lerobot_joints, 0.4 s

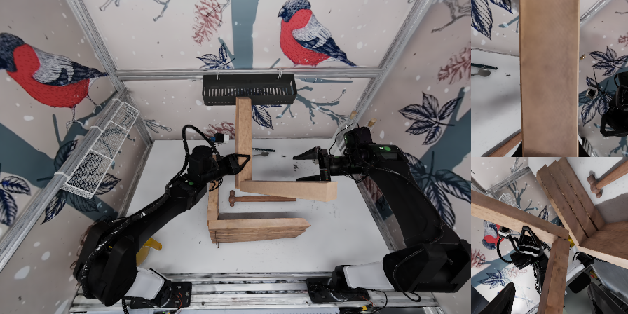R joints -3 84 86 -70 -65 55, 300 -167 310, 20 90 -38, -58 -21 -79, 75. L joints -28 88 61 16 28 -42, 376 5 279, 53 -83 -18, -50 -48 72, 30. Camera -51 48 798, 64 -1 -77, -3 -100 -1
{"right_j1.pos": -3.1, "right_j2.pos": 84.3, "right_j3.pos": 85.9, "right_j4.pos": -69.8, "right_j5.pos": -65.0, "right_j6.pos": 54.9, "right_grip.pos": 79, "left_j1.pos": -28.3, "left_j2.pos": 87.7, "left_j3.pos": 60.9, "left_j4.pos": 16.0, "left_j5.pos": 27.8, "left_j6.pos": -41.8, "left_grip.pos": 31}

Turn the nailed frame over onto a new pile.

{"right_j1.pos": 0.5, "right_j2.pos": 81.9, "right_j3.pos": 86.2, "right_j4.pos": -71.1, "right_j5.pos": -67.0, "right_j6.pos": 63.1, "right_grip.pos": 80, "left_j1.pos": -30.1, "left_j2.pos": 96.8, "left_j3.pos": 62.3, "left_j4.pos": 43.7, "left_j5.pos": 28.3, "left_j6.pos": -49.0, "left_grip.pos": 0}
